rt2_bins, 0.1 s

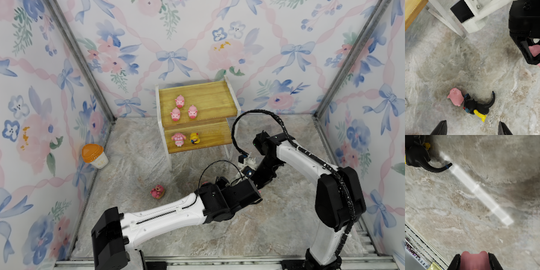R 274 -130 98, -27 32 -91, 57 -71 -42, 22. L 235 -18 196, 65 -17 -74, -58 -74 -34, 47. Camera -79 63 907, 61 1 -79, -1 -100 -2

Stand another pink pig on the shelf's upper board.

0 130 127 131 131 146 100 207 126 110 125 132 125 119 127
